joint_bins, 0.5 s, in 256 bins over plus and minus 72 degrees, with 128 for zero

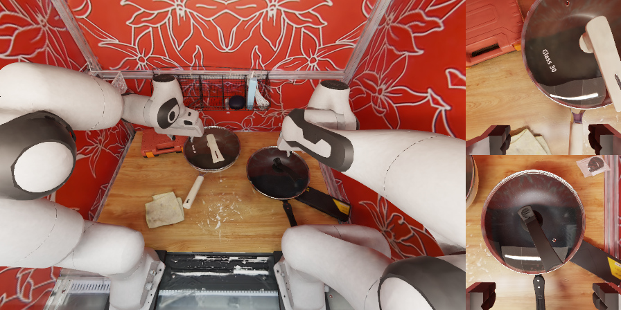R joints 1 -38 -1 -158 0 120 45, 329 -306 317, -1 1 -100, 0 -100 -1, 78. L joints -7 -6 -9 -139 -1 133 36, 455 174 260, -1 0 -100, -11 -99 0, 65. Camera -121 -51 876, 62 0 -78, 1 -100 0

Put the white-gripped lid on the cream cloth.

128 128 128 128 128 128 128 255 114 149 130 143 159 148 62 219
